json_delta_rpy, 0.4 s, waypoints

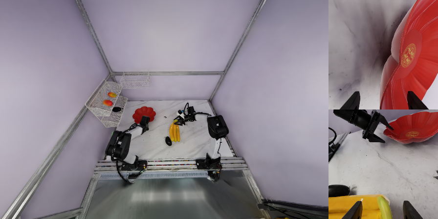R 353 -54 101, -6 94 -34, 96 -4 -26, 50. L 362 251 47, 64 12 -76, 75 11 65, 56. Camera -135 64 872, 64 -1 -77, -2 -100 0

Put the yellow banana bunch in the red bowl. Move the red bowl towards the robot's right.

{"right": {"grip": 0.00}, "left": {"position": {"x": -0.1, "y": -0.1, "z": 0.9}, "rotation": {"roll": 0.0, "pitch": 0.3, "yaw": 0.5}, "grip": 0.00}}
